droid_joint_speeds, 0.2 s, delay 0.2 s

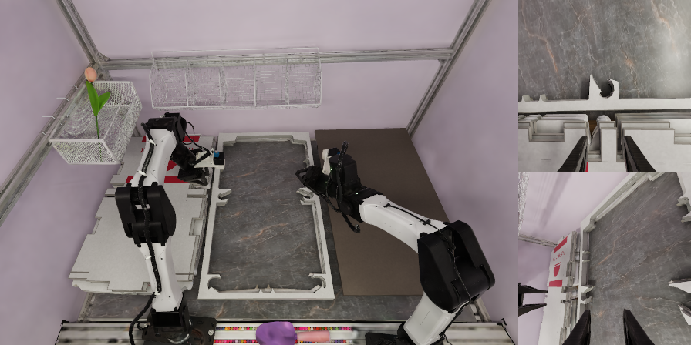R joints 28 103 68 6 -16 52, 441 -24 164, 62 63 -47, 5 -63 -77, 31. L joints 7 122 119 -85 21 94, 419 294 157, 6 -36 -93, -100 -5 -5, 36. Camera -93 46 876, 60 8 -79, 9 -100 -3

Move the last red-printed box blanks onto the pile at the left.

[0.00, 0.00, 0.00, 0.00, 0.00, 0.00, 0.68, -0.01, 0.00, -0.02, 0.01, 0.00, -0.01, 0.62]
